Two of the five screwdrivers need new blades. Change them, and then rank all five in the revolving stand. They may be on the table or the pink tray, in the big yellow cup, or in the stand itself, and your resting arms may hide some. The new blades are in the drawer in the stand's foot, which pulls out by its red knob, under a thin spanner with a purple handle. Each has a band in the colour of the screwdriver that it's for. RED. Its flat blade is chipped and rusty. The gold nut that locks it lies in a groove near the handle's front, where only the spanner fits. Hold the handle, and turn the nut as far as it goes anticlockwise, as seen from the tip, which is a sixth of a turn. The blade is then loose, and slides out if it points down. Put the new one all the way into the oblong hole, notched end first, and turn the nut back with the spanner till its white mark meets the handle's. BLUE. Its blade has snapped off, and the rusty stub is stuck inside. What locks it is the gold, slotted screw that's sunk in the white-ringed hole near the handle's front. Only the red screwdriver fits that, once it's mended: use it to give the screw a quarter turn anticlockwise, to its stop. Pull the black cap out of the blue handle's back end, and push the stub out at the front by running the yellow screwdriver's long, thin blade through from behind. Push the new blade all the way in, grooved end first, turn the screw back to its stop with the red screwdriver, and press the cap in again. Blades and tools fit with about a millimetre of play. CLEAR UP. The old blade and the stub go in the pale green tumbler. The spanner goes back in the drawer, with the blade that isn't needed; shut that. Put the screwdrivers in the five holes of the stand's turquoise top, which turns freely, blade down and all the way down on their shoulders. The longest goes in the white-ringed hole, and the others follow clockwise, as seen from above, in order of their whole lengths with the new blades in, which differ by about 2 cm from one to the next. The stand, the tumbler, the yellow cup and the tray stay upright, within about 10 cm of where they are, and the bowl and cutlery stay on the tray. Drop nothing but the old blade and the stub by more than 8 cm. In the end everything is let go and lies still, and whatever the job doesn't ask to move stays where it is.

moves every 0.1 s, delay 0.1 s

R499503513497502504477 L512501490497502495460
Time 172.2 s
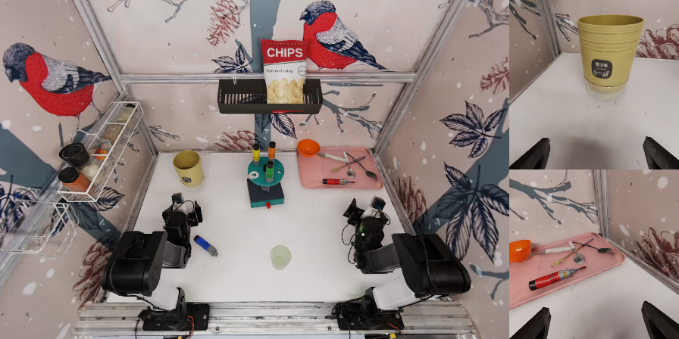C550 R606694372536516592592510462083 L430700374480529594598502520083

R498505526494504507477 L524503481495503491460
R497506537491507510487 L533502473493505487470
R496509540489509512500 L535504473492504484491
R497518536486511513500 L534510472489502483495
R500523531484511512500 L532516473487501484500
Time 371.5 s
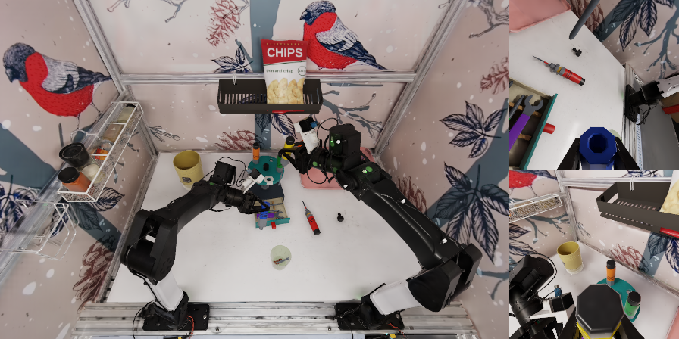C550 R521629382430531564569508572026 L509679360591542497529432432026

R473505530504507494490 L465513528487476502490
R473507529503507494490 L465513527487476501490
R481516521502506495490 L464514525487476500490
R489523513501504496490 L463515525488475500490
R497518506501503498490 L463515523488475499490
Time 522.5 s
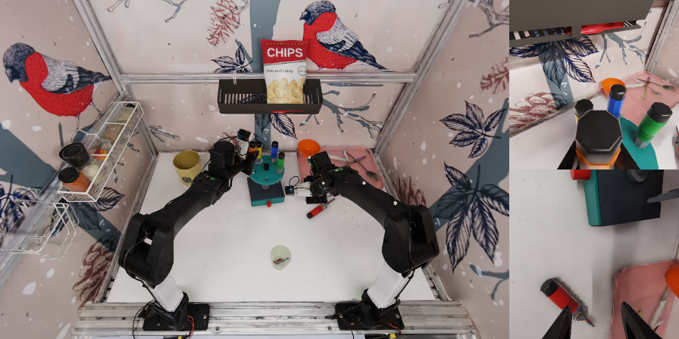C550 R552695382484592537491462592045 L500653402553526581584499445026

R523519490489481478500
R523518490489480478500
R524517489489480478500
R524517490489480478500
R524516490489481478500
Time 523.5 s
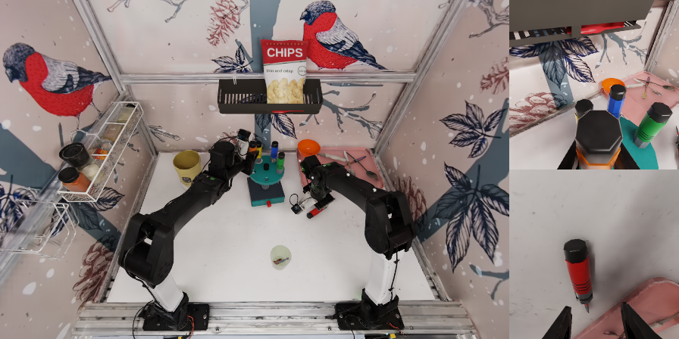C550 R563706380515597520445491583045 L500653402553526581584499445026

R508515492494495494500
R507516491494495494500
R508517490494496494500
R508517490494496494500
R507515490495496495500
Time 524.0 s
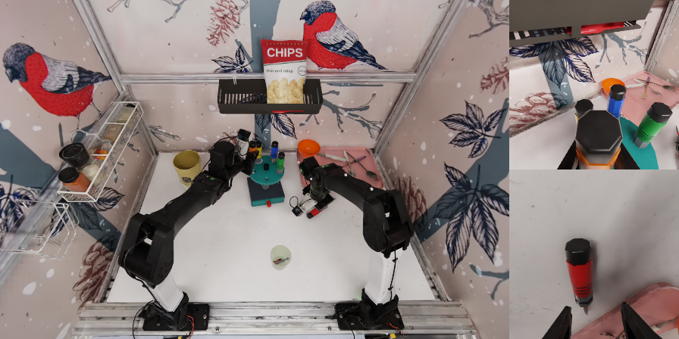C550 R564709381517597520442494581045 L500653402553526581584499445026

R507512491495497495500
R506509491495497496500
R506507491495498496500
R506507491495498497500
R506507491495498497500
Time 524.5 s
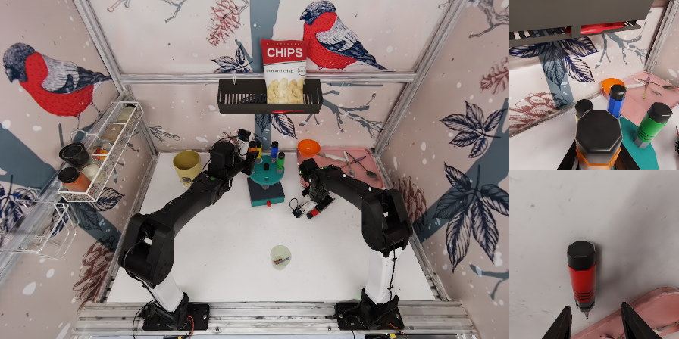C550 R564710381518596520441495581045 L500653402553526581584499445026

R505506491495498497500
R505505492496499497500
R504503493497499498500
R502501495
R501500498
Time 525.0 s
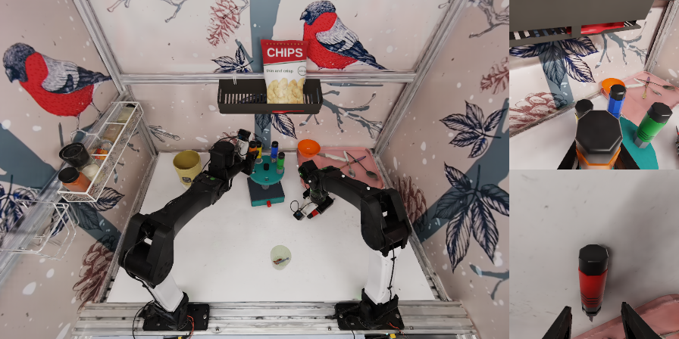C550 R565712378521597516439500579045 L500653402553526581584499445026

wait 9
L501504500
L501508500
L501513500
L501517500
L501516499
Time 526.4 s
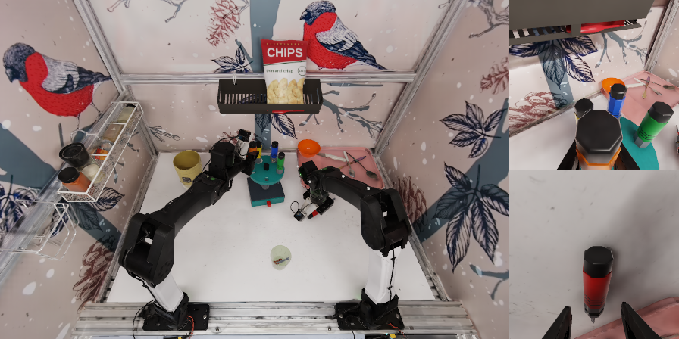C550 R566712378521597516439500579045 L500654402553526581584499445026

L501516499
L501513499
L501513499
L500514500
L500515499
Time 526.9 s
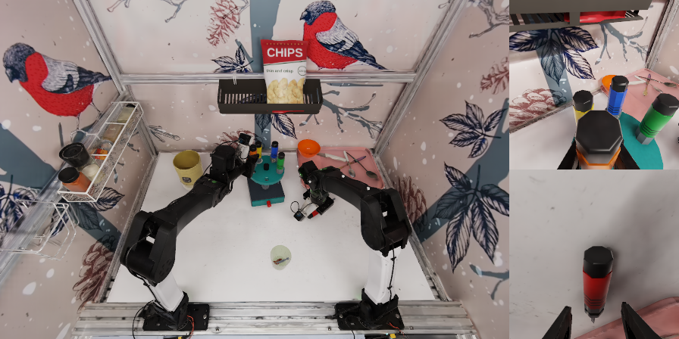C550 R566712378521597516439500579045 L500658402553527581584499445026

L500514499
L500511499
L500507499
L500506499
L500506498
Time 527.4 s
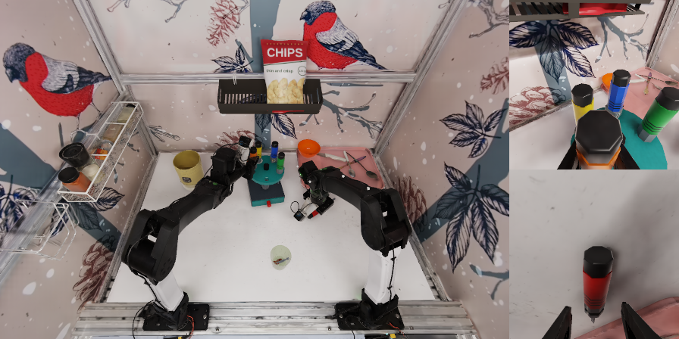C550 R566712378521597516439500579045 L500660402553526581584499445026

L500506498
L500507498
L500506499
L500502500
hold
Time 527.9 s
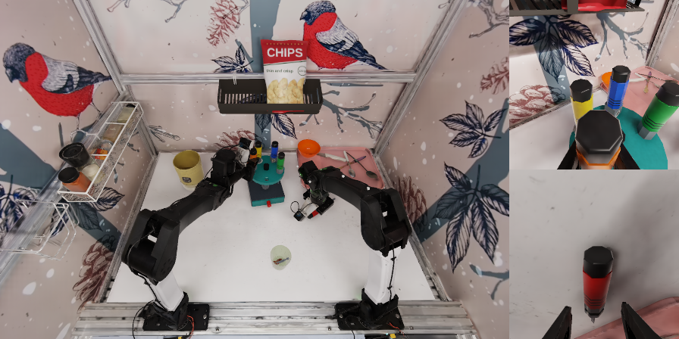C550 R566712378521597516439500579044 L500662402553526581584499445026

hold
hold
hold
L499502500
L500505500
L500508500
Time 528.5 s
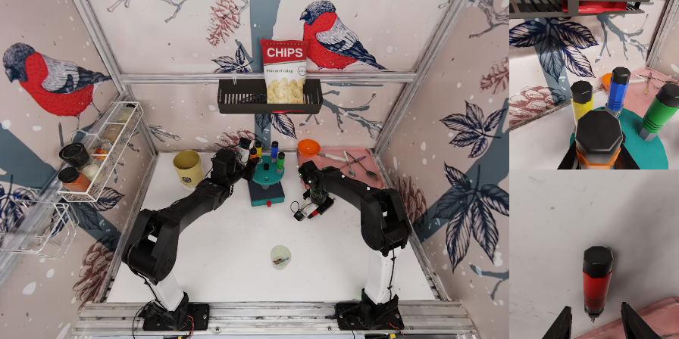C550 R565712378521597516439500579044 L500662402553526581584499445026

L500510501
L500509501
L500505501
L500504500
L500504500
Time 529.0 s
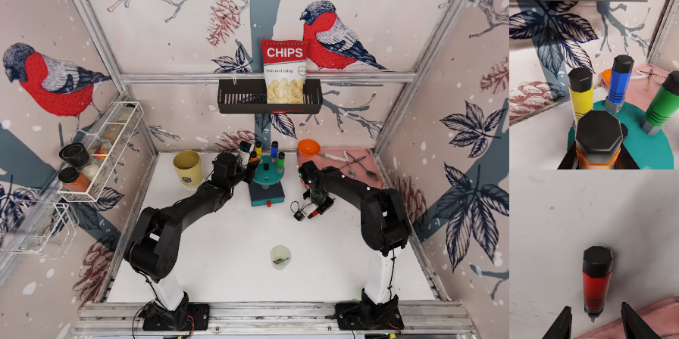C550 R565712378521597516439500579044 L500666402553527580584499445026

L500504500
L500502501
hold
hold
hold
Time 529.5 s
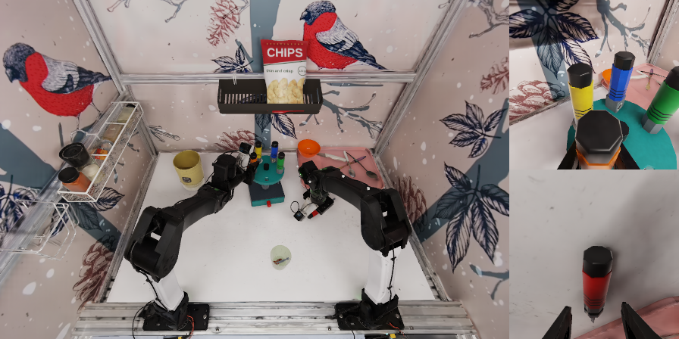C550 R565712378521597516439500579044 L500667402553526581584499445026

R499507500
R499512500500501500500
R500514499
R501518496
R502522494497501499500
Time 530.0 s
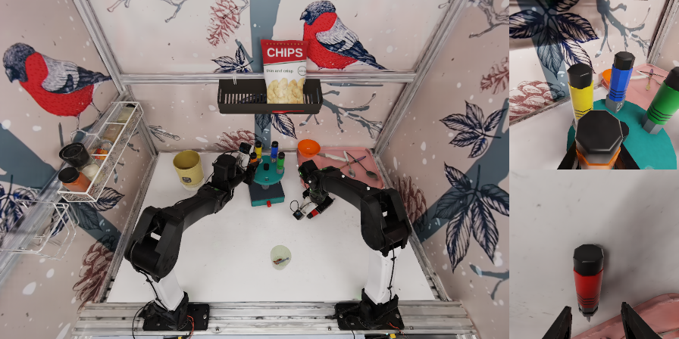C550 R565712380520596519439497579044 L500667402553526581584499445026

R502523493497501499500
R502521493497501499500
R502522493496501499500
R502523493496501499500
R502525492495501498500
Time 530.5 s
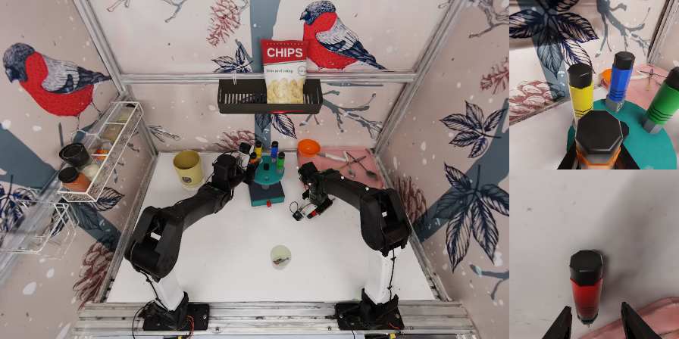C550 R565714380519596520440495580044 L500667402553526581584499445026

R503525491495500498500
R503523491495500498500
R503519491495500498500
R503517492495500498500
R503517491495500498500
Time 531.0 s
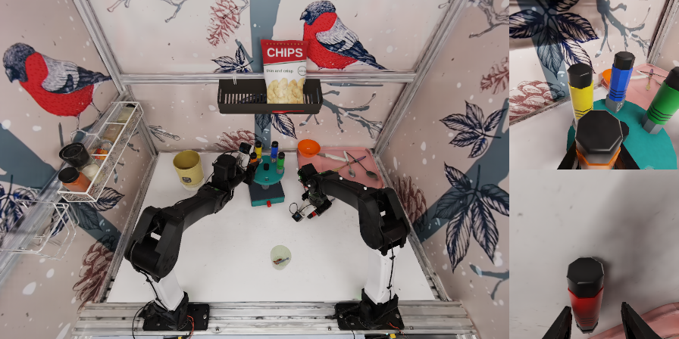C550 R565716380519596520440495580044 L500667402553526581584499445026

R503517491495500498500
R502515492496500499500
R501509494497500499500
R500503498
R499500500500500500460
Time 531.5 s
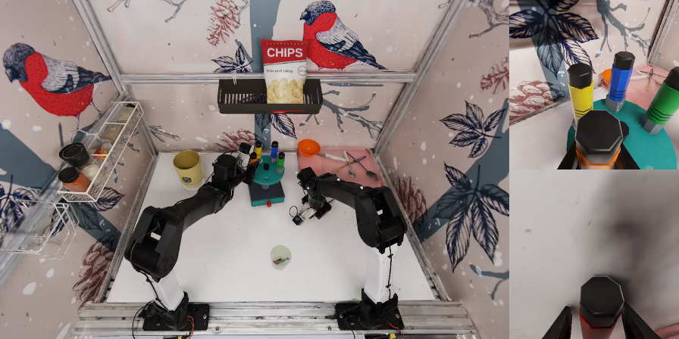C550 R565721378521597516440500580044 L500667402553526581584499445026

R499500500500500500460
R499499500500500500475
R499499500500500500475
R499499500500500500475
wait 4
R500485500 L500500500501501500540
R500470500500500501490 L500500500501501500540
R495458500501504506490 L501500500500501500532
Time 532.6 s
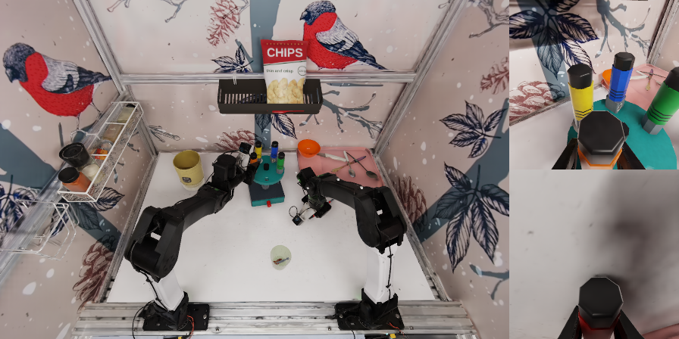C550 R565720378521597514440501580026 L500666402553525581584499445062

R490449501503508512490 L501503499
R486448499505512518490 L495502493
R483449498505515521490 L489500487499500501500
R481454497505516523490 L486498480
R480457499505517524490 L483489476
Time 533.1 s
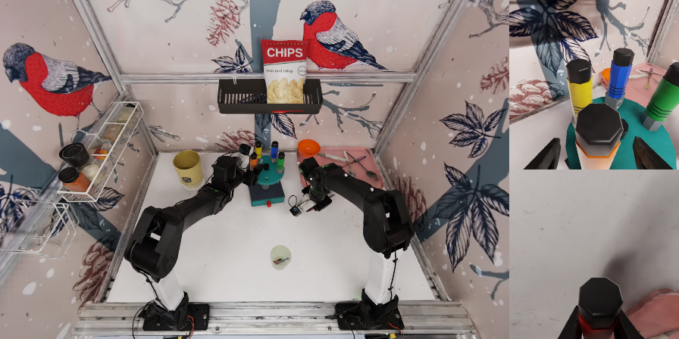C550 R559706378507599516450490586026 L499670400553528580584499445064

R480457500505518525490 L480479471
R479455501506518526490 L477479467
R479454503507517525490 L471483465
R480455504507516524490 L468487465
R483461504506513520490 L471491470
